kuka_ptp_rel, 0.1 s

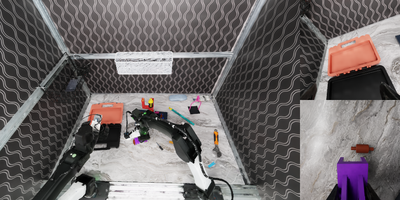R joints 47 124 102 -61 -13 -60, 276 45 72, -9 23 -97, 95 31 -2, 36. L joints -16 42 31 -13 -20 13, 294 286 221, 91 12 -39, -3 -93 -36, 94. Camera -82 -44 870, 66 4 -75, 3 -100 -3

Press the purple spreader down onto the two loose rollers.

R: PTP_REL {A1 -0.04, A2 0.81, A3 0.88, A4 0.05, A5 -0.01, A6 0.05}
R: GRIP(0.0)
L: GRIP(93.7)
